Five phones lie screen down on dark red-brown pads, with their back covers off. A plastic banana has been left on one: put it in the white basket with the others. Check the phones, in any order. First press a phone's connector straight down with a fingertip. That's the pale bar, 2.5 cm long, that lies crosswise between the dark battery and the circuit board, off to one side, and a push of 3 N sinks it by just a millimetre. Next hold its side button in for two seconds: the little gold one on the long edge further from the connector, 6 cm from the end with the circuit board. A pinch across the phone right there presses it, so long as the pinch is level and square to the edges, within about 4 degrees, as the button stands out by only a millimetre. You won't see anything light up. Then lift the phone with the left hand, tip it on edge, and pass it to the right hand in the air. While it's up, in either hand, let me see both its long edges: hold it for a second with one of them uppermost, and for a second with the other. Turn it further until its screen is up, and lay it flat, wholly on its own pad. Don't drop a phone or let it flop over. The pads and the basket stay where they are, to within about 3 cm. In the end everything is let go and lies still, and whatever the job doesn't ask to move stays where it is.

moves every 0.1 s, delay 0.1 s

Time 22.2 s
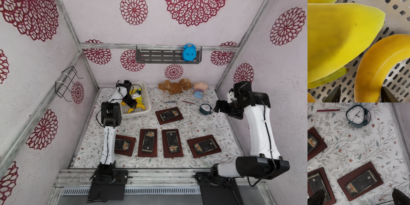C550 R601650356502593537596509474091 L464714415516597516574499433056

L500465502507500500500
L500448503511500500500
L500433504515500499500
L500430503515500499500
L499436501513500499500
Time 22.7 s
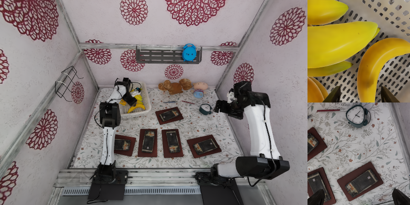C550 R601650356502593537596509474091 L464701417517595526574505433056

L499438498512500500500
L498435497511500500500
L509435496511501499536
L519435495511502499536
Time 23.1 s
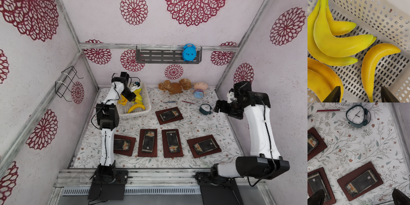C550 R601650356502593537596509474091 L464687418518592535574511434072

L532453492508504499520
L540469490506504499500
L542483490504504499500
L540487492504503499500
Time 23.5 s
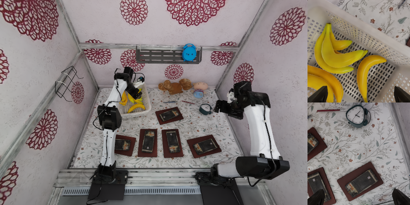C550 R601650356502593537596509474091 L477678417522590538570513430091

L538487494504502499500
L537488496505501499500
L538490496505501499500
L539493497505501498500
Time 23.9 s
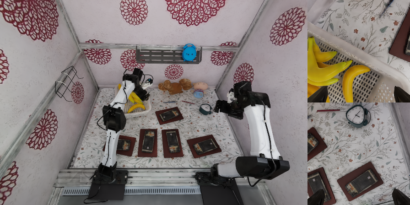C550 R601650356502593537596509474091 L491678414524590537567512427091

L539495497505502498500
L539498497505502498500
L538502496504501499500
L538505494503501499500
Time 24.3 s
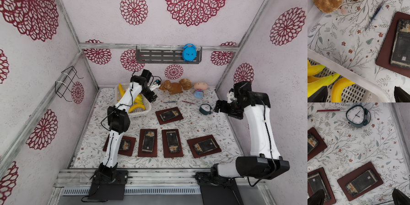C550 R601650356502593537596509474091 L505677411529588539564513424091

L538509493502501499500
L538512492501501499500
L537515491501501499500
L537515490501501499500
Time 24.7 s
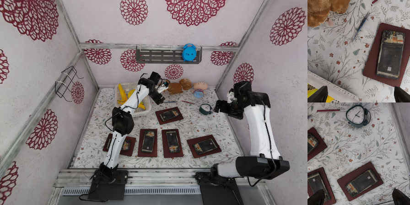C550 R601650356502593537596509474091 L519678406532587538561512422091

L537514489501502499500
L537511489
L536512488502501499500
L536511487502501499500
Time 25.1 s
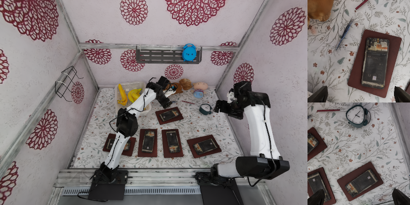C550 R601650356502593537596509474091 L532682400534587536558511419091

L535510486502501498500
L535512485502501498500
L534514484502501499500
L534514483502501499500
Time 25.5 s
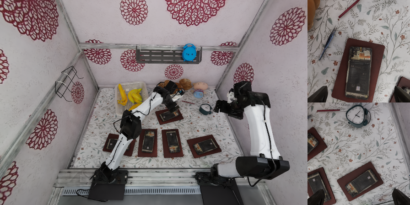C550 R601650356502593537596509474091 L544684393538586534554509416091

L534513482502502499500
L533514481501501499500
L532514481501501499500
L531515480501501498500
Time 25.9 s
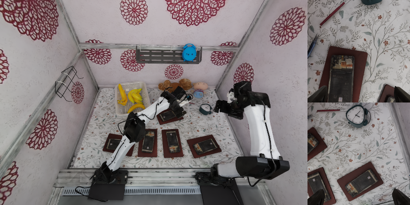C550 R601650356502593537596509474091 L556687384541585532550508414091

L531513479501501498500
L530512478502501498500
L530512477502501498500
L530513476502501498500
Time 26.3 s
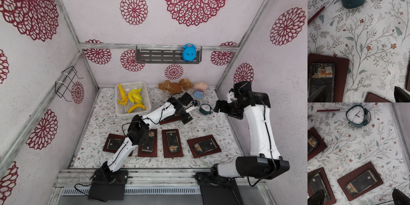C550 R601650356502593537596509474091 L566690375544585530547507412091

L528515476501501498500
L527516476501501499500
L526517475501501499500
L526516474501501499500
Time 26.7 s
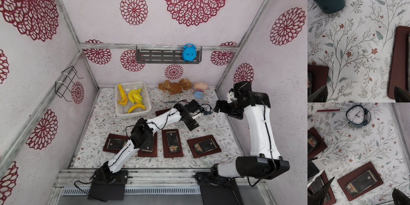C550 R601650356502593537596509474091 L576694364546585527543505410091

L525516473501501498500
L524516472501501498500
L523517472501500499500
L523517473501500499500
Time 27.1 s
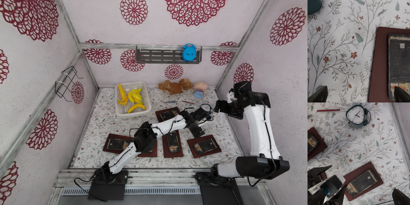C550 R601650356502593537596509474091 L584698353548584524540503408091

L521518473501500499500
L520516475501500498500
L516513480501500498500
L513514483
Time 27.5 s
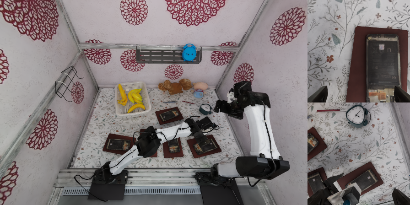C550 R601650356502593537596509474091 L591702341550584521536502407091

L510515487501499500500
L507516490
L505515494
L505512496502499500500
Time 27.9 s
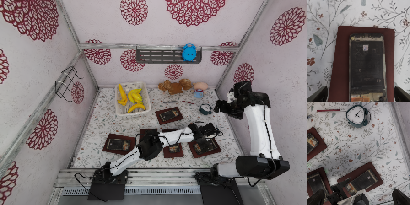C550 R601650356502593537596509474091 L593706335549585519535501406091

L504510498
L503511499
L502512499
L502514498502499501500
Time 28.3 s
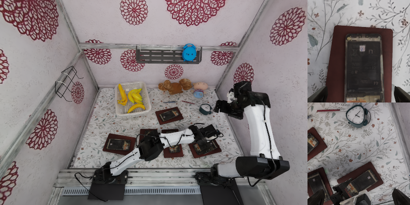C550 R601650356502593537596509474091 L594707334550585519535500406091

L502515498
L501515500502499502500
L500512502
L500509504
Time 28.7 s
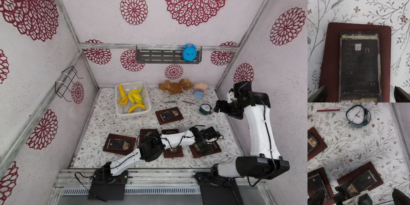C550 R601650356502593537596509474091 L594710332549586518535500406091

L500505504
L500503504
L500502504
L500502504
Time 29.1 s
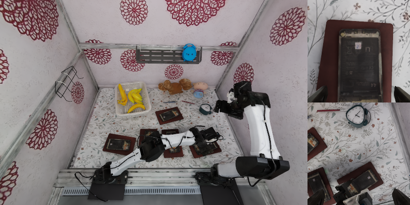C550 R601650356502593537596509474091 L594711333548586519535501406091

L500502504
L500503502
L500503501
L500502500
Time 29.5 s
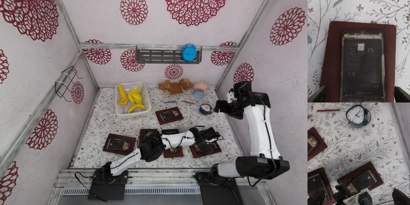C550 R601650356502593537596509474091 L594711334548585521536503407091

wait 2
L501502498
L502504495499500501500
L502506496
L501507497499500502500
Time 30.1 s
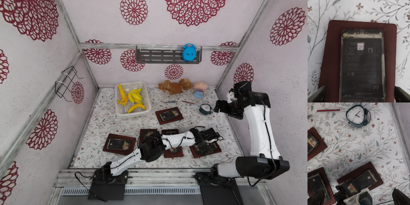C550 R601650356502593537596509474091 L595713333547586520536503407091

L501504499
L501501500499500501500
L500500501
L500501501
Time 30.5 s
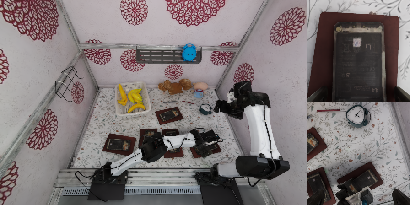C550 R601650356502593537596509474091 L595716332546587520535503407091

L499503500499500501500
L499505499
L499507499499500502500
L499507499
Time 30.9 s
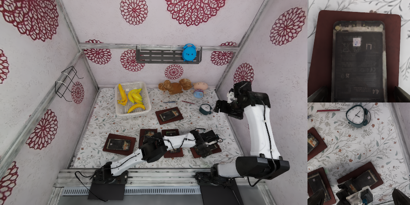C550 R601650356502593537596509474091 L594717332545587520535503407091

L499505500
L499504500
L499504500
L499504500
L499504500
L499504499
L499504499
L499503499
L499503499
L499503499
L499503499
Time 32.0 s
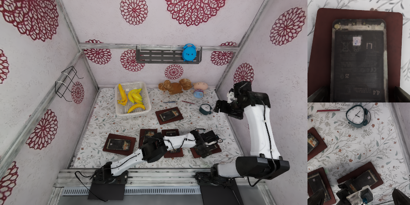C550 R601650356502593537596509474091 L594717332545587520536503407091

L499503499
L499503499
L499503500
L499502500500500501460
L499501500500500501460
L498499498499500501460
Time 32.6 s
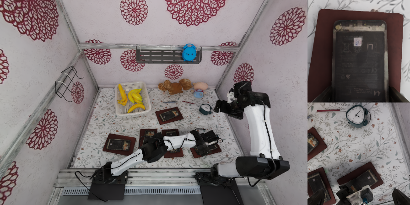C550 R601650356502593537596509474091 L594717332545587521536504407073

L498499498499500501460
L498499498499500501460
L498499498499500501460
L498499498
